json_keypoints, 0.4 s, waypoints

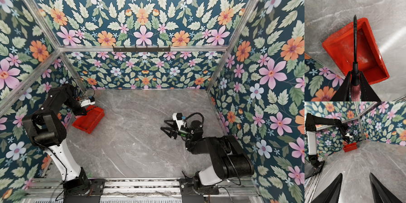R 293 -131 155, 39 92 -6, 87 -39 -30, 58. L 414 418 110, 12 -7 -99, -76 -65 -5, 20. Camera -51 -56 804, 63 0 -77, -1 -100 0
{"right": {"points": [245.8, -241.5, 162.3, 258.9, -116.1, 166.3, 326.7, -146.7, 142.9]}, "left": {"points": [399.5, 426.8, 228.4, 399.4, 405.2, 108.7, 429.6, 430.7, 110.6]}}

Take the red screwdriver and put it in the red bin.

{"right": {"points": [245.5, -241.3, 162.2, 258.8, -115.8, 166.1, 327.2, -146.9, 143.2]}, "left": {"points": [396.4, 429.5, 219.8, 395.8, 412.1, 100.6, 411.1, 425.0, 100.3]}}
